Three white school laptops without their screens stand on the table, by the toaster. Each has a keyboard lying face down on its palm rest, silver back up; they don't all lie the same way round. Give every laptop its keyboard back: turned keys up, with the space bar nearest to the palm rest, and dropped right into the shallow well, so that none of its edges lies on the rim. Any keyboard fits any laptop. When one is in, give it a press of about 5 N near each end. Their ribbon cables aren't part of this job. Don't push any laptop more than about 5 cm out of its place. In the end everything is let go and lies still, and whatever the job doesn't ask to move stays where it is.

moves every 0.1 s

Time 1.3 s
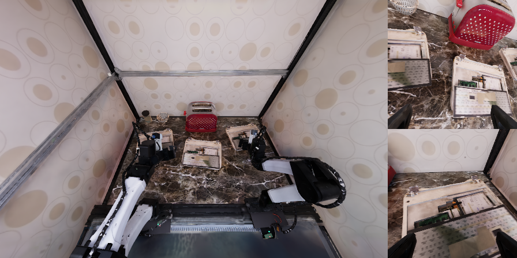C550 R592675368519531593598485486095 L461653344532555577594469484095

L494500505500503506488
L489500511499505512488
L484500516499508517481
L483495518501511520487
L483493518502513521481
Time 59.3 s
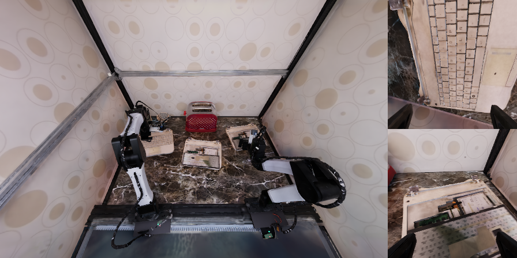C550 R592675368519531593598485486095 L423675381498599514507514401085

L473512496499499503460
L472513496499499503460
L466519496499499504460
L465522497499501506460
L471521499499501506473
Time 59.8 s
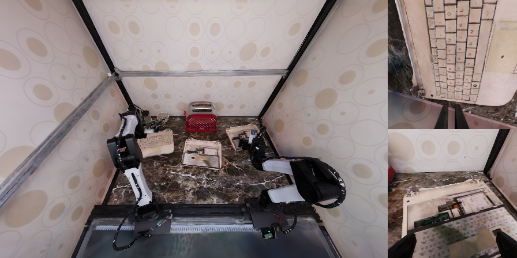C550 R592675368519531593598485486095 L412678379496599514509514401005

L469526499498501506491
L470530500498502506500
L474533499497502506500
L482538499497502504500
L490540501496501503500
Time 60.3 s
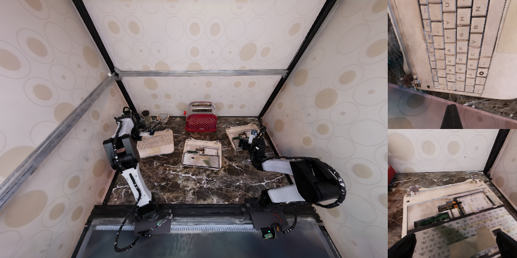C550 R592675368519531593598485486095 L403682378491598515508515401000

L495535502497501502500
L496534503497501502500
L496532502497500502500
L496531502497500501500
L497532500496500501500
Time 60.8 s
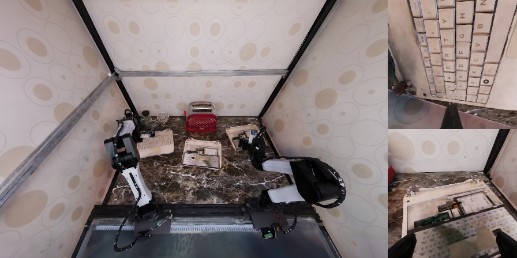C550 R592675368519531593598485486095 L403687378490598515507516402000

L498532499496500501500
L498532499496500501500
L498532499496500501500
L498530499496500501500
L498527498495500501500
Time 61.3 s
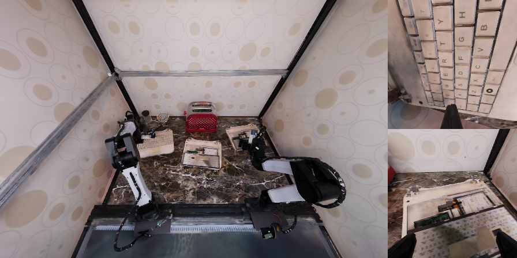C550 R592675368519531593598485486095 L403691379490598515507516402000

L498524498495500501500
L498522498496500501500
L498521498496500501500
L498520498496500501500
L499519497496500500500
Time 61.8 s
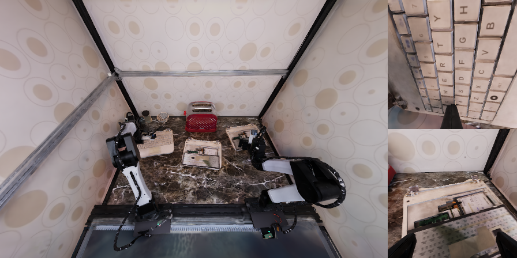C550 R592675368519531593598485486095 L402695379490598514507515401000

L500513497
L500506498
L500505498
L500507498
L500509498
L500509498
L500508498
L501508497
L501508497
L501508497
L501508497
L501508497
L501508497
L504490497
L507472496
L520466499499499498500
L532462503500499496500
